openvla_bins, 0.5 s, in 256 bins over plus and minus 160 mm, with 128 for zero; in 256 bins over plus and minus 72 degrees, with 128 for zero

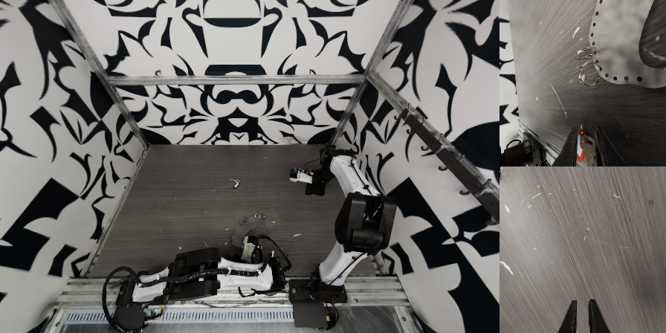R 256 109 787, -20 56 80, 34 -73 60, 13. L -81 360 706, -61 -1 79, 64 59 49, 19. Camera 802, 1 -63 -78

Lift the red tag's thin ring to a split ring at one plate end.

128 128 128 128 128 128 36 123 128 128 115 119 106 54
